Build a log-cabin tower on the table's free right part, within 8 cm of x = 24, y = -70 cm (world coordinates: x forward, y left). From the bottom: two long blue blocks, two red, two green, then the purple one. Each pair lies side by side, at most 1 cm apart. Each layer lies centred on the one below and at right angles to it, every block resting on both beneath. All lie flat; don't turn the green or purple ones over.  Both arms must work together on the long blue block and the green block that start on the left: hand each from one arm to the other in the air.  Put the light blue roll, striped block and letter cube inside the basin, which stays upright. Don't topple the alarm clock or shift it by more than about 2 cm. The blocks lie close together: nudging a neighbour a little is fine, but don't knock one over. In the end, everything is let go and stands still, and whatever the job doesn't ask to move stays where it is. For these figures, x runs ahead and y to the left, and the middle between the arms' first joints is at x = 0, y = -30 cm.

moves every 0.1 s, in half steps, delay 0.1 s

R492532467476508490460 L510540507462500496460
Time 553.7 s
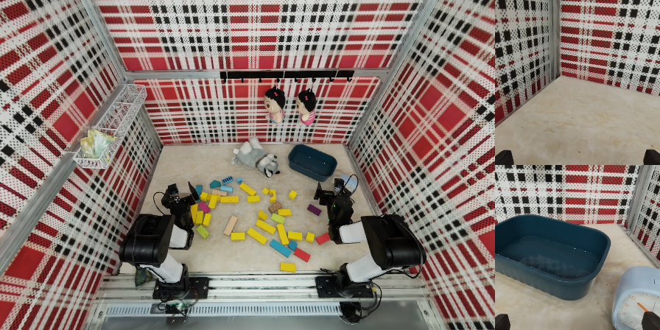C551 R589691374515516597599496485090 L422688372465503594593493535091

R486562435452514480460 L521580515424502491460
R449558398431506468469 L536582522386510487471
R424548374416498458490 L546588519356516483492
R405548360396480452494 L553602502327526480500
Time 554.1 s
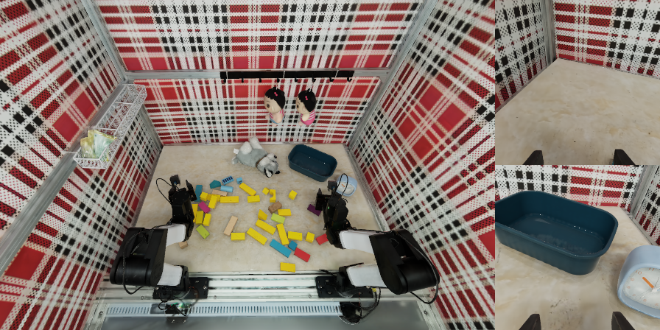C551 R581693367515530594598487488045 L425689377466524591594497535046

R400554351380470449500 L560596488304536475500
R398560330364454445500 L564582481291544466500
R393556305352440443500 L563572469277548459500
R392544293349428448500 L557570480286548457500
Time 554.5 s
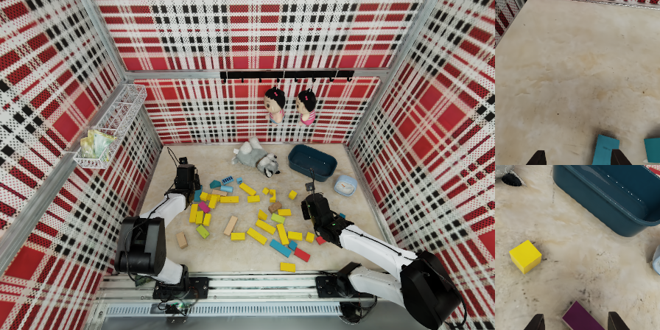C551 R563694355507561579595472513042 L431695387477566571597507524044

R390538283346420454500 L547566492297544454500
R387532293360422467500 L533574492336534462500
R391524313380430480500 L523586485372524469500
R413530353413448490500 L518586451400516476500
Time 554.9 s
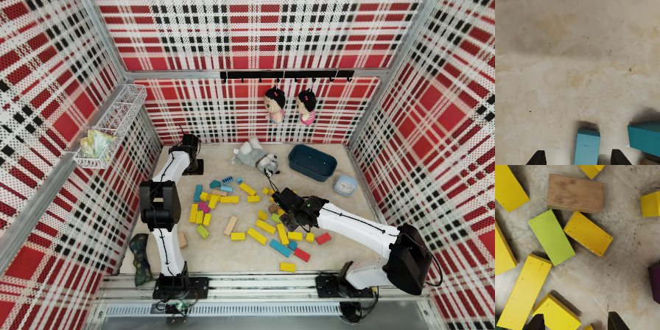C551 R538696334498595531574481564042 L435700399492595529599506508044

R417530389441460497500 L511578416423510484500
R447536433467476499500 L508538396445506490500
R472542463485488499500 L506500431467504495500
R499538479491494495500 L501496458481504497500
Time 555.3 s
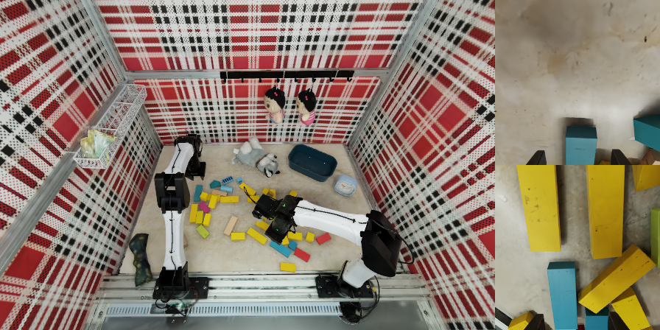C551 R525702321496600504560500580042 L436711394499600498600501503044

R514538480493496492500 L500496469486502497500
R517530479492496489500 L500496478490502497500
R514520480493496492500 L499496479490502497500
R511512483495496493500 L499496479490502497500
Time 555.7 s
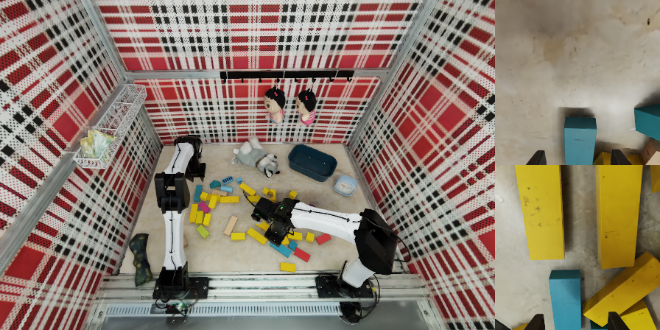C551 R524706320496600503560500580042 L436711392500600495600500502044

R511508483495496493500 L499496479492502498500
R513508482493496492500 L499496484494502499500
R513508482493496492500 L498498490
R514508485493498492500 L499498493
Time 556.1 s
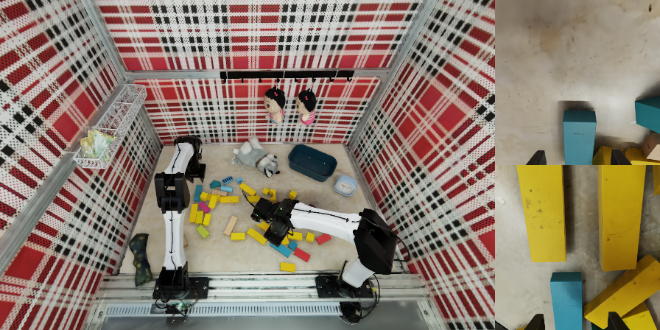C551 R524706320496600503559500581042 L437711390500600492600500501044

R512506486495498493500 L499498497
R510504489496498496500
R505502494
hold
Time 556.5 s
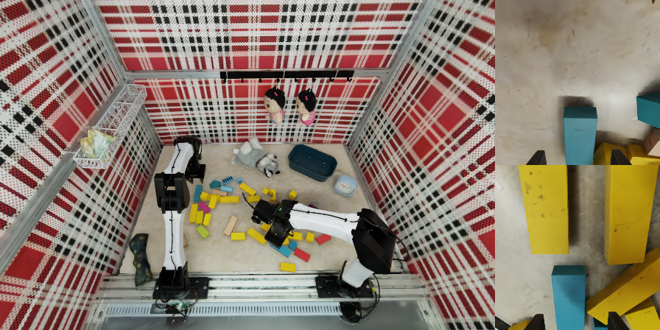C551 R526707318499600500558500581042 L436711389500600490600500501044

hold
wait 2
R492518498503500504500 L502518505505500498500
R482536495504500509500 L504536511512502499500
R485550495505500507500 L504548504509502500500
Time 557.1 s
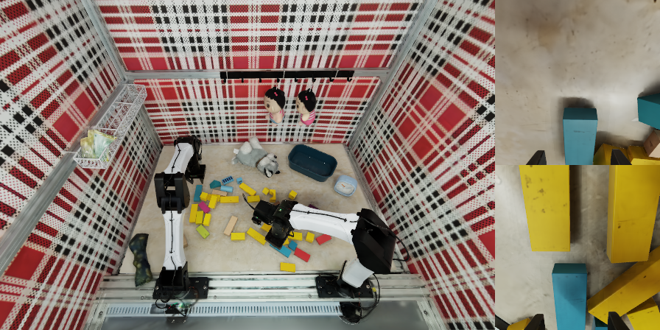C551 R526709317499600499558501582042 L436713389500599490600500501044

R486552497504500506500 L502542510509502500500
R489540504503502504500 L502524514509502500500
R494530504501504503500 L503514508507500499500
R492516503 L502508505
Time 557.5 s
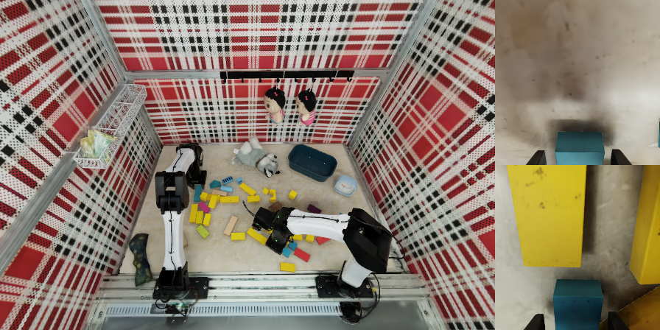C551 R527717315500600499556501583042 L437720387501599489600499500044

R491508504 L502502505
R491502504 L502494510
R491502504 L502494510
R493502505 L502494510
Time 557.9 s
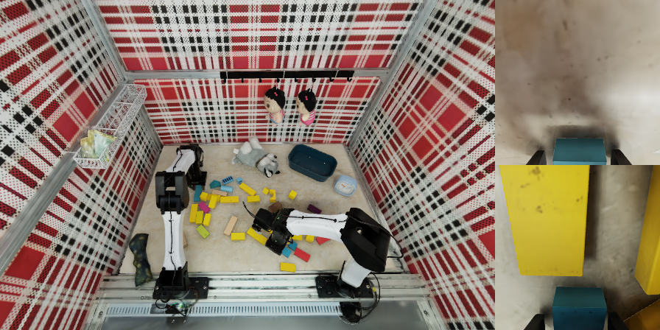C551 R527718315500600499556501583042 L437721386501599488600499500044

R494502504 L502494510
R494502504 L503494508
L502494505
L502496501
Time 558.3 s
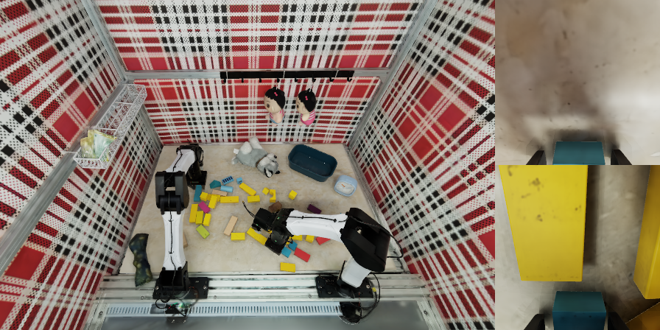C551 R526718316499600499557501582042 L437721388501600490600499500044

hold
hold
hold
hold
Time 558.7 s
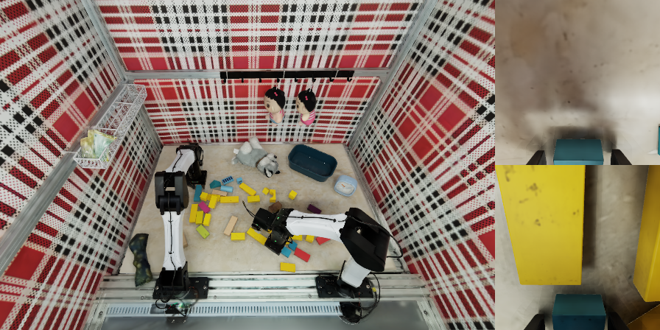C551 R526718316499600499558501582042 L437721388501600491600499500044

R502498501500498500476 L501500498497502501473
R504498502501498498476 L501500498499502502473
R511498496500498496487 L500500491496500500486
R517498493497498492491 L499498484491500500490
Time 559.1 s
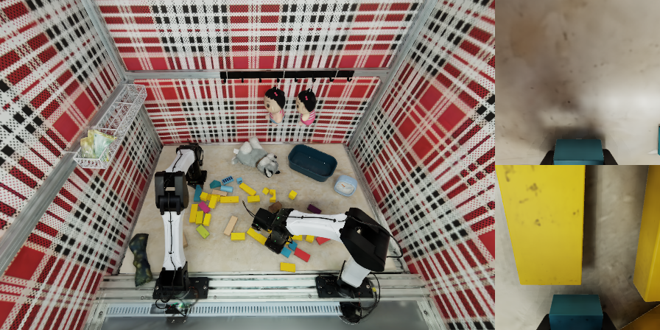C551 R526718316499600499558501582028 L437721388501600491600499500029

R523462489496496491491 L501462485493496501490
R530424486493494487491 L505424487494494499490
R545380496495488493490 L516378508513478496490
R553346511501484503490 L529348523529460492490
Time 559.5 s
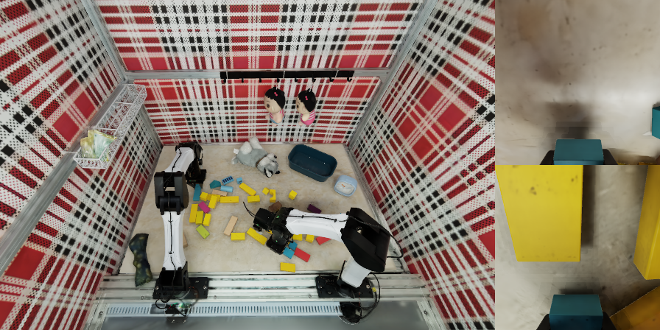C551 R528715314503600496557501582028 L437715387501600490600499502029

R595374525504480509490 L569350528544446484490
R636418533504478506490 L604360539554436478490
R669468529500478500490 L647398536556434468490
R677494522498476495490 L671432539558434460490
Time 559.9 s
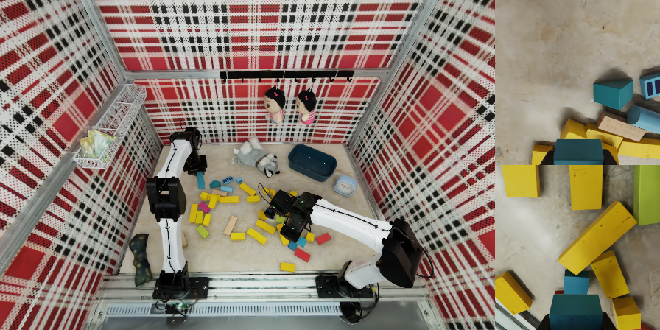C551 R542697321497600501555501583028 L446692391506599514597490524029

R675500521497476496490 L673454534556430452490
R670496523499474497490 L669454538557424446490
R667494528503474499490 L663438542560422439490
R664492527503472499490 L662424544564420431490
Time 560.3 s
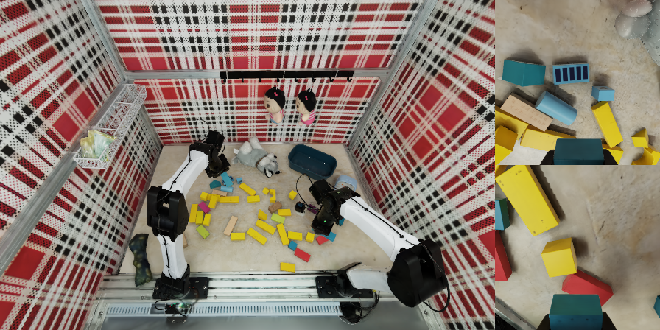C551 R571698326499600499557501582028 L475686389517591537583466544029

R667494533505472498490 L659420540562424426490
R667494542508472497490 L656418536559426422490
R664514556512480495490 L654422533552434423490
R662530566517486493490 L649424528549440426490
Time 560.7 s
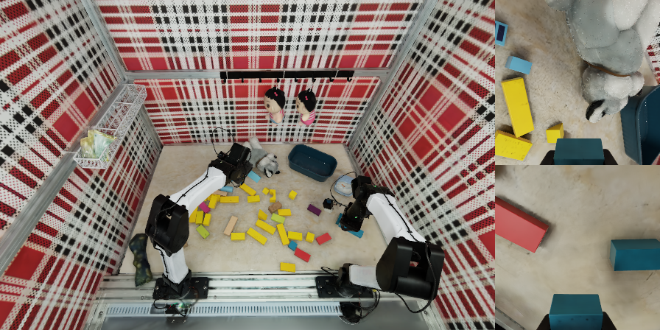C551 R600699330499600498558502581028 L502680388526573563554435553029

R612558550514492494490 L649432524543452432490
R565574535513496493490 L651456520536460442490
R521572520509494496490 L640484519524470456490
R504566502503496499490 L630488518520478465490
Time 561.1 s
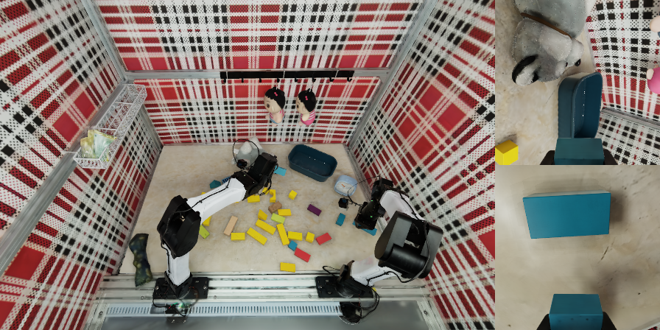C551 R616709335500600501559499580028 L527672386532553578524415548029

R503548499502496501490 L599490521516486477490
R501534498500496500490 L575496524513490487490
R501516498 L552504526511492492490
R500506496499496502490 L541510525507494495490
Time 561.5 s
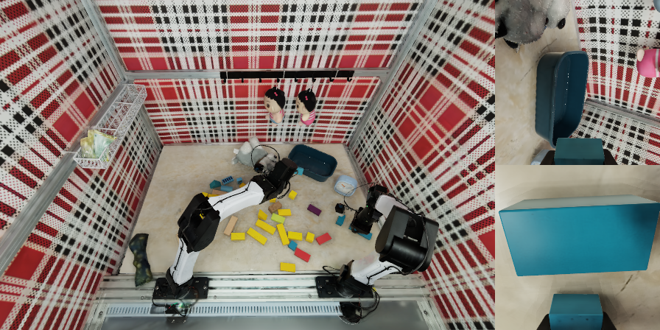C551 R616718334500600500559500581028 L543672386534547582515412544029

R500502496 L529510519506494496490
R500502496 L521506515506496496490
R500502496 L516504513506496496490
R500502496 L513504513506496496490
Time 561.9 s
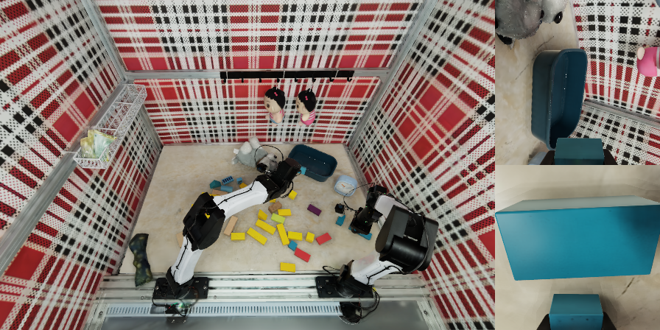C551 R616718334500600500559500581028 L545673388533546582514411544029

R500502496 L513504513504496496490
R497502496 L514504512506496496490
R497502496 L512504511504496496490
R497502496 L510500507
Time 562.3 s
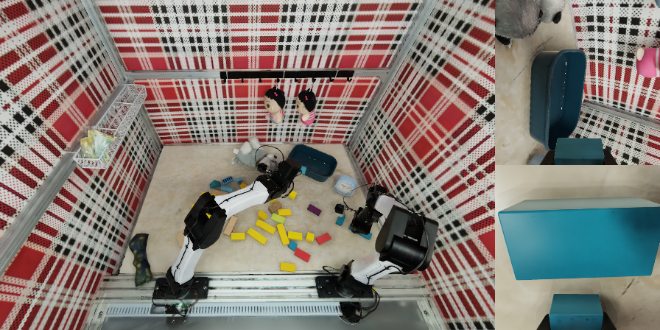C551 R616718334500600500558500582028 L546674389533545583514411543029

R497502496 L504496504
R497500496 L503492504
R497500496 L499494502
R497500496
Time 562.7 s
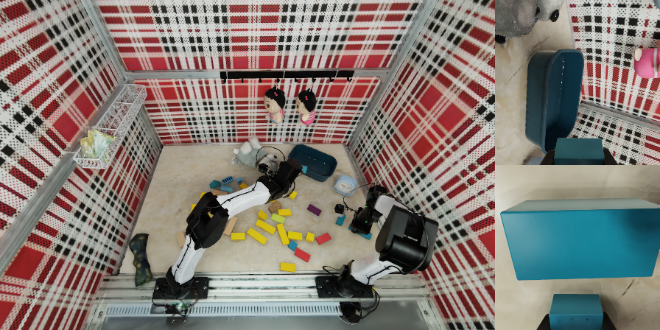C551 R616718334499600500557500582028 L547674389533543584512410542029

R499500497
R499500497
R499500497
R499500497
R499500497
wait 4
R499500497497502501525
R499500497497502501525
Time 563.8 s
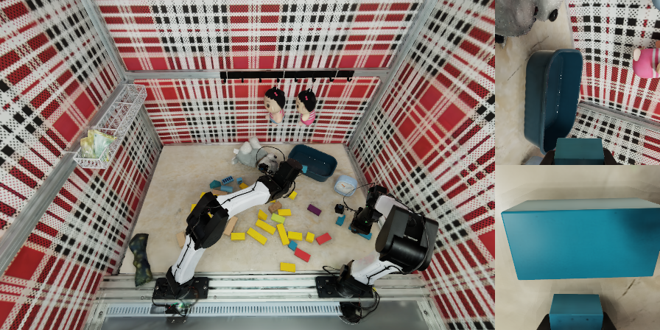C551 R616718334499600500557501582031 L547673390533543584511410542029

R496500491496502503518
R497498492497500501500
R493462492496510503500
R490424493498520504500
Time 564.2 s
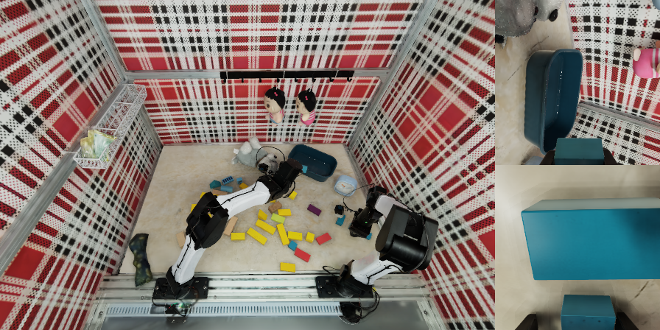C551 R615718332497600497557504582051 L547673390533543584511410542029

R487376513518558505518
R486340540541592503518
R475340554555612506510
R460360561558620514500
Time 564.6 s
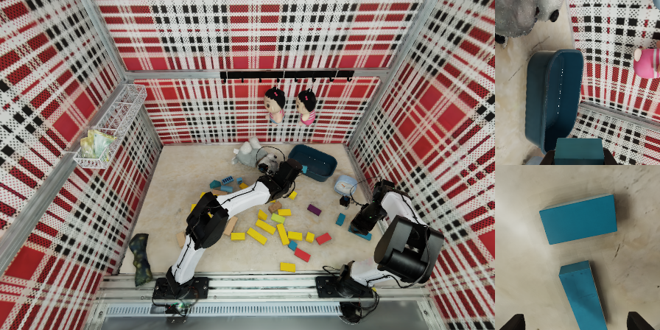C551 R613702334495600506576500565069 L547674389533543584512410542029

R447392565556622526500
R438408574557622533500
R434416577562622542500
R434424578565624549500
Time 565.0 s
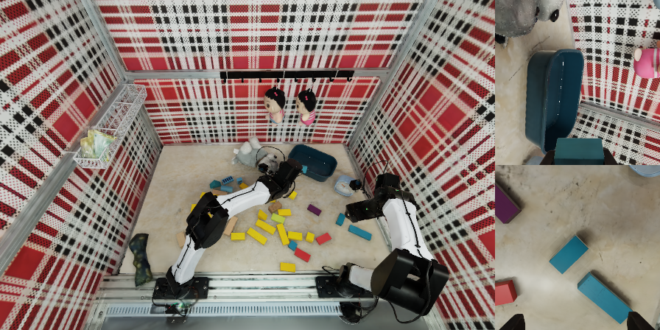C551 R604688340496595531599500514069 L547674389533544584512410542029

R435424579567622558500
R442416585570622565500
R446406589573620573500
R448396590577618579500
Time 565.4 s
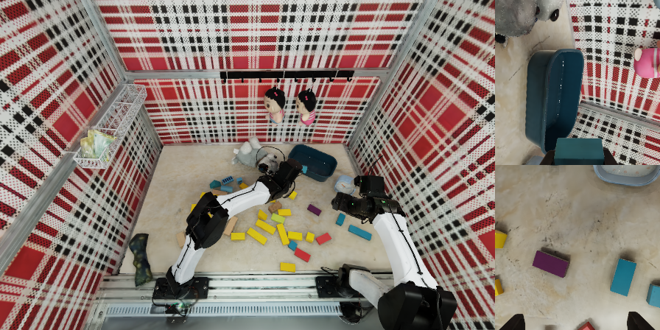C551 R590682347495584553590527466069 L547674389533544584512410542029

R445388591578612589500
R443378590581610597500
R434372590582602609500
R425366587582596617500
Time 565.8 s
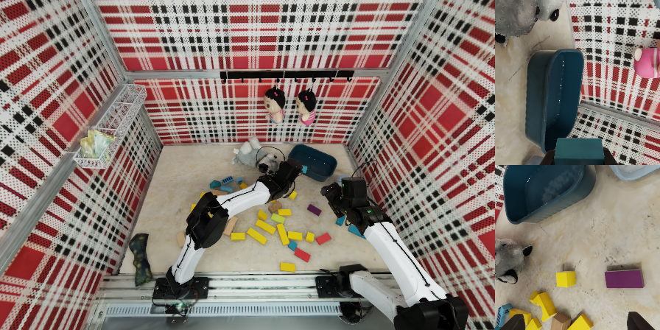C551 R578675355496568573550565442069 L547674389533544584512410542029

R416376587573576609500
R411390587562558599500
R437426580546536564500
R460448570536520536500
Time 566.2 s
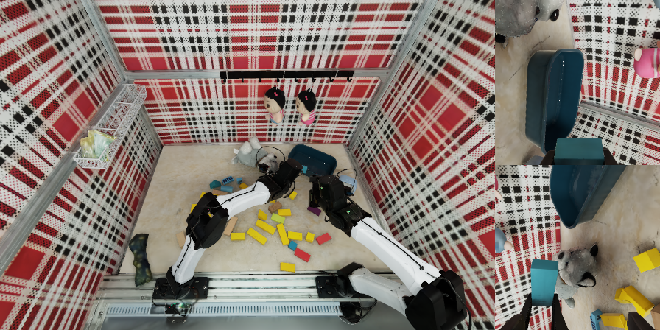C551 R563670364495551586501586449069 L547674389533544584512410542029

R488454555529514519500
R499458542526510511500
R503450530524510510500
R503444524524510510500
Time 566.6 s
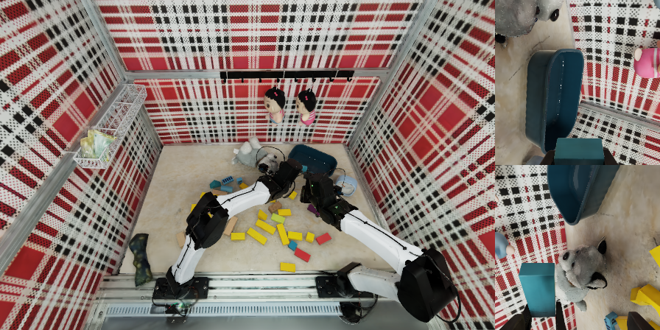C551 R559674370495550587493586450069 L547674389533544584512410542029

R504444520524508510500
R504442520525508508500
R504442520525508508500
R504444518523508507500
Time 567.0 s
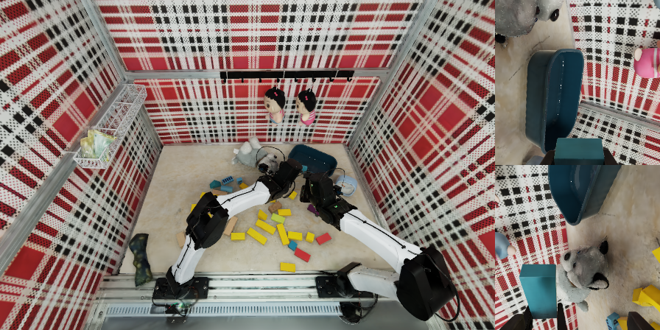C551 R559673370495549587493587451069 L547674389533544584512410542029

R504448515521508506500
R503456513519506507500
R502464510515504505500
R502472505511502505500
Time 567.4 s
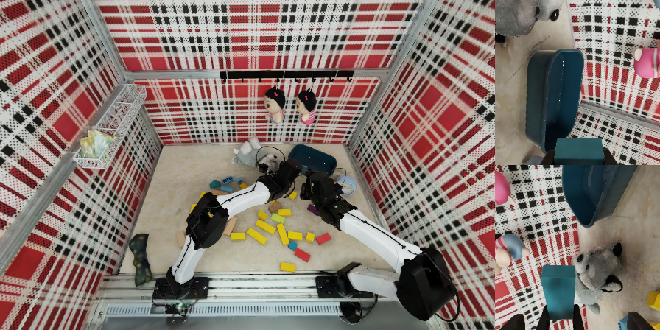C551 R560670372497543590490590457069 L547674389533544584512410542029

R499484502
R498494499
hold
hold
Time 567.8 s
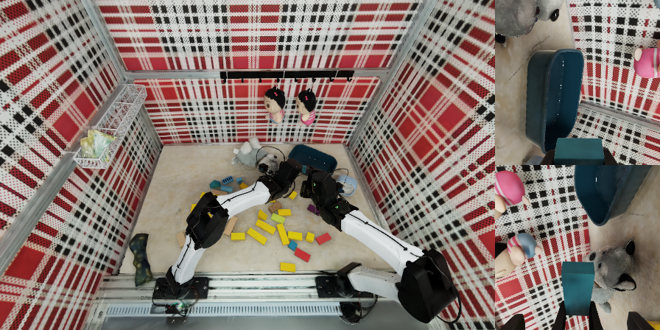C551 R560667372497539592488591461069 L547674389533544584512410542029

hold
hold
hold
R498504499
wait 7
R487502512501494503500
R478500527504490506500
R474506538503488508500
R477508546503490508500
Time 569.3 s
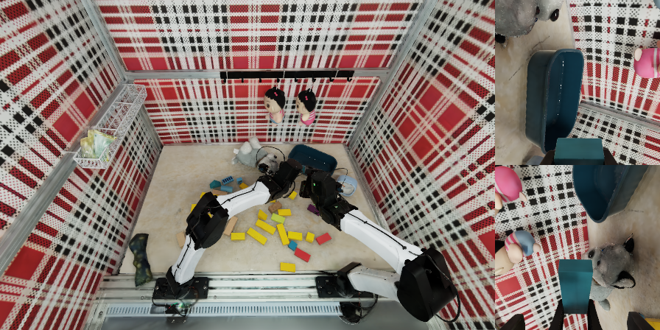C551 R559668374494540592487591460069 L547674389533544584512410542029

R483504547504494504500
R487502547505496503500
R492504543
R496506538503500499500
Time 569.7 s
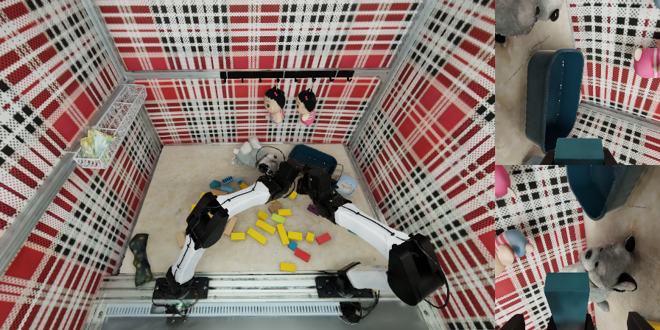C551 R557671379492541591486590458069 L547674389533544584512410542029

R497502528
R495494520
R495490513
R496492512
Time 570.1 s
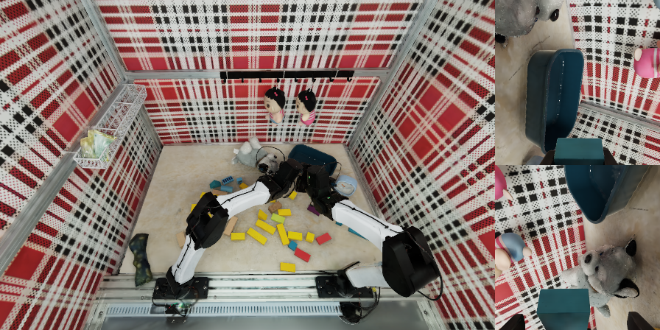C551 R557673382492542590486589457069 L547674389533544584512410542029

R496492512
R497494510
R497494510
R499498506
R500498504
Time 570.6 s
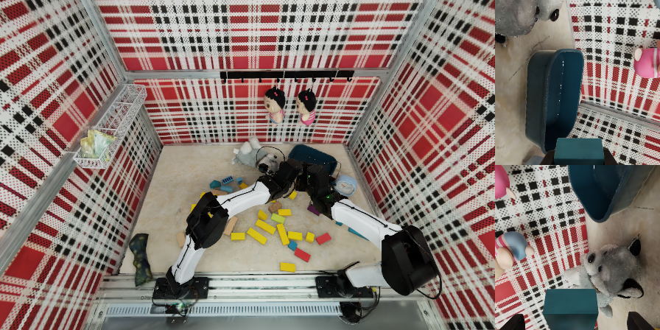C551 R557672383492541591486590459069 L547674389533544584512410542029

hold
hold
hold
hold
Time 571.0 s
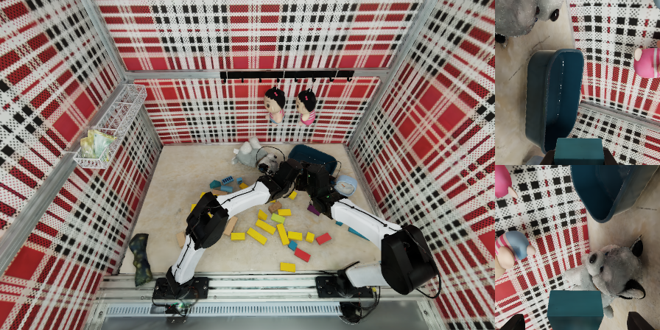C551 R557672383492540591487590459069 L547674389533544584512410542029

R500502500500500500460
R500500500500500500460
R500500500500500500466
R501500498500500500487
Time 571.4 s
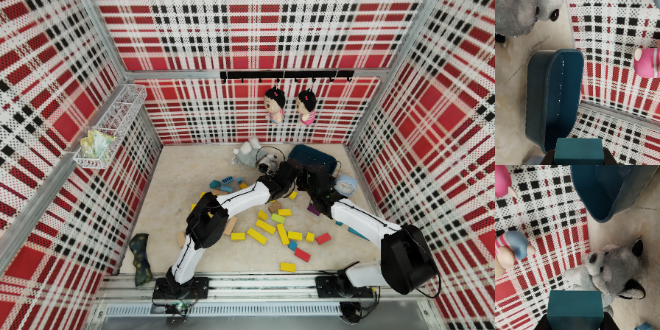C551 R556672384492540591487590459030 L547674389533544584512410542029

R501500498500500500490
R501500498500500500490
R501500498500500500490
L501500498
R501502498 L500500500500500500527
L500500500500500500527
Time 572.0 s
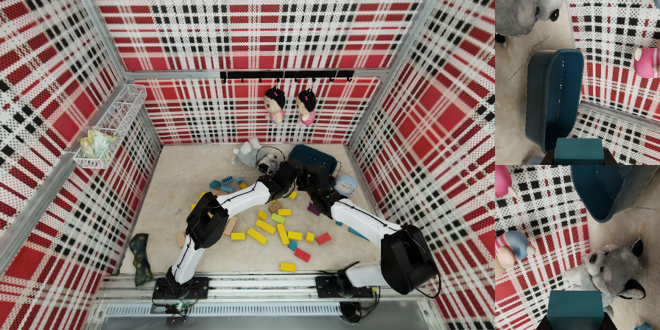C551 R556672384492540591487590459028 L547674389533544584512410542033

R504506497498500499490 L499500502500500500519
R504510496496502498490 L497502501499498502500
R506512462489498499490 L485484472504502511500
R505514428482496500490 L472462444506508519500
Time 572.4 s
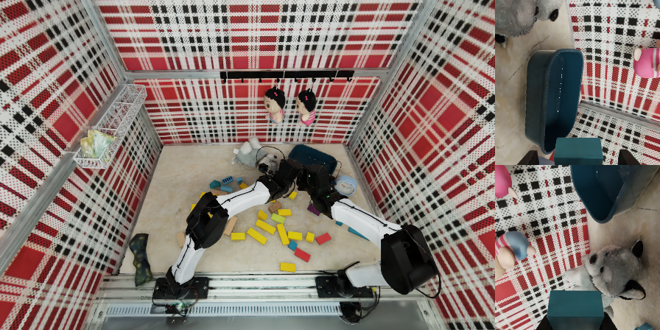C551 R557672383492540591487590459028 L547673389533544584512410542055

R529534380466492510490 L430478408507528562496
R552554349452490520490 L399496389509548598500
R574576340436490528490 L374536394506566626500
R586592344425492534490 L368568406503576640500
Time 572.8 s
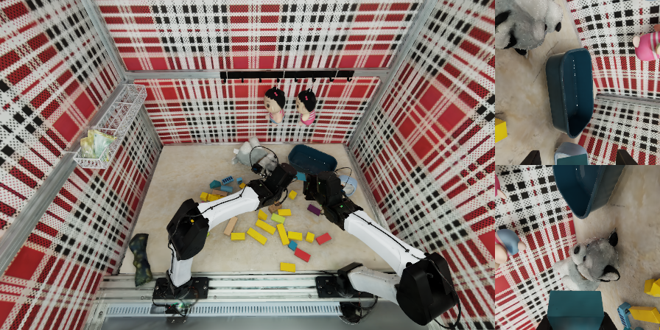C551 R563672369487548587484585450028 L536668375533549581539415535052

R586596348419494535490 L377590420499588645500
R578594345418494539490 L381598424495596648500
R578586346417496536490 L382590432491604641500
R574570349419498535490 L387580432487610637500
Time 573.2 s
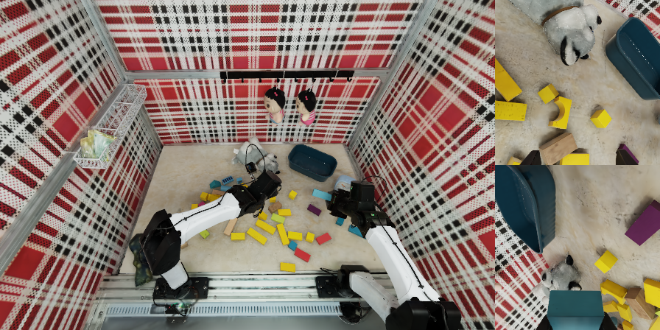C551 R585682351484571568468562428028 L517676361525566570591459506052

R578554363425500529490 L389568431484618629500
R585552368428500527490 L392562430481622622500
R590556375435502523490 L390560429478628614500
R595556382441504519490 L392556430475632608500
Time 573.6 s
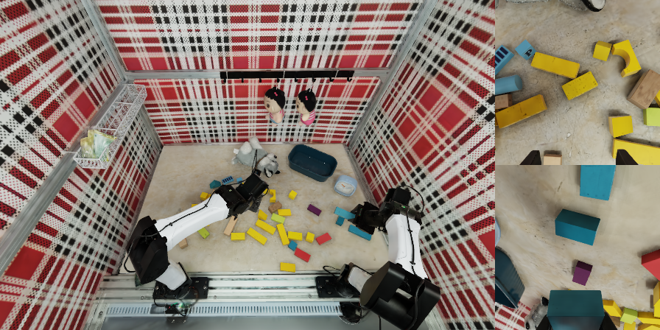C551 R607691335481589542452529417028 L499684352515581556589514456052

R582560405455506513490 L390554429469638601500
R572564424464508509490 L393552428465640596500
R533562452479504507490 L389552426460644588500
R510560476487502507490 L388552424456646583500
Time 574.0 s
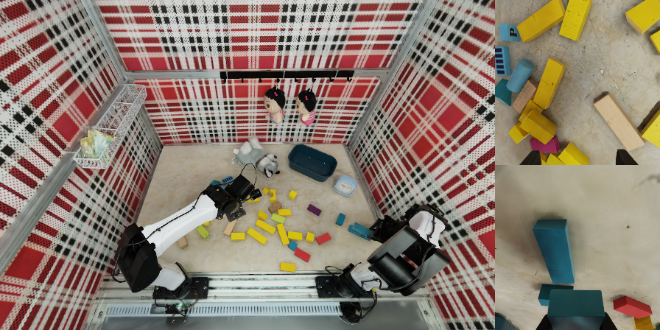C551 R624701323478594525443509418028 L482688344504591541534537413052

R487550482490500506490 L380554422453648575500
R475542478490500511490 L377556420451650567500
R472528479489500512490 L382562427455634553500
R472516479489500512490 L395564438460616543500
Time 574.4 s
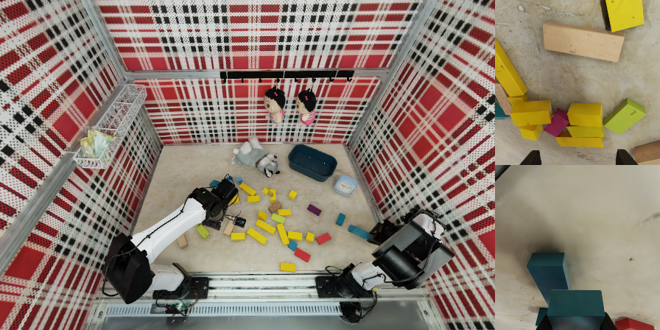C551 R626707322478595524443508418028 L462695336492596525462520410052

R472512479489500512490 L432566457471574526500
R471510478489500512490 L466566474482536513500
R471510478489500512490 L488556483487514504500
R471510478489500512490 L493548483487504503500
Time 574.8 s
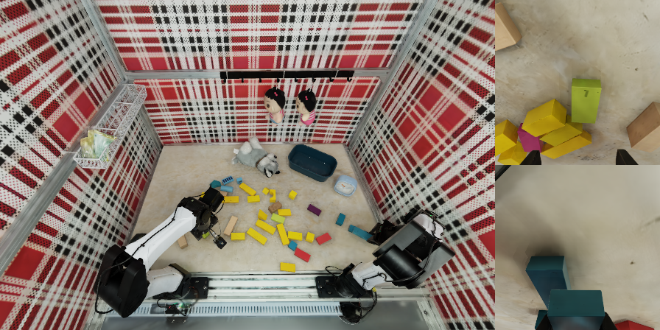C551 R626708322478595524443508418028 L451703330486597518432504426052

R471510478489500512490 L496532487487502503500
R471510478489502512490 L497522487487500503500
R473508482490502511490 L497516487487500503500
R480504486491502509490 L496516485487500503500
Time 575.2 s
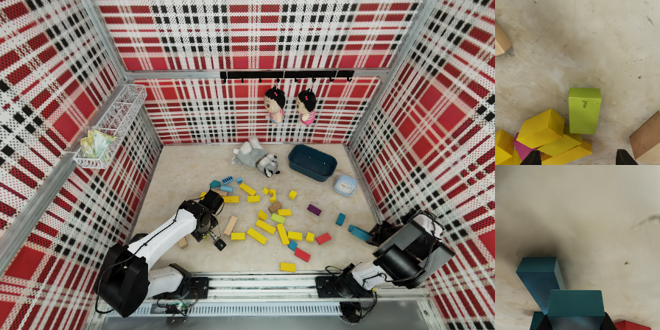C551 R624709321476594523443505418028 L451706330486597519432504427052

R489500490493502505490 L496516485487500503500
R494500495 L495516484487500503500
L496514485487500503500
L496510487490500502500
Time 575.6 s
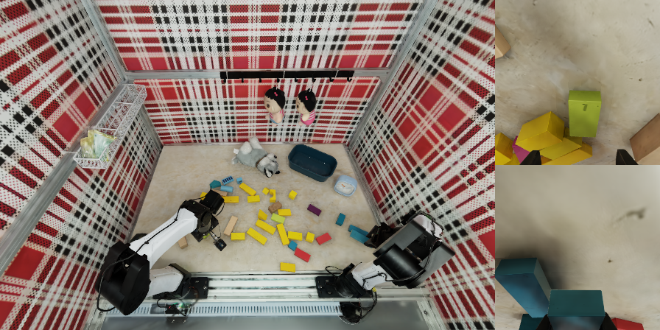C551 R622709319473594520443501418028 L451707330486597517432503427052

L496506489493500501500
L497502492
L496500494
L497500496
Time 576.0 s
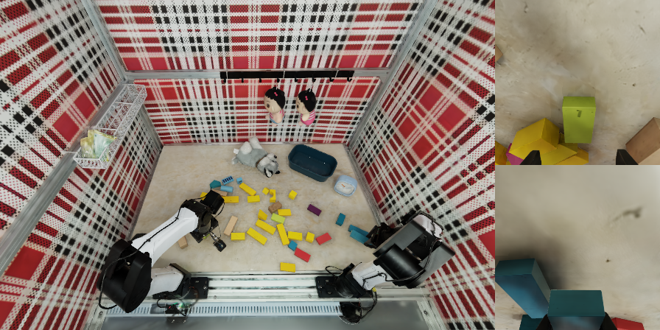C551 R622709319473594519442500419028 L450708329485598514432500427052

hold
hold
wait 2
R500514509504488496490
R501528516505478494490
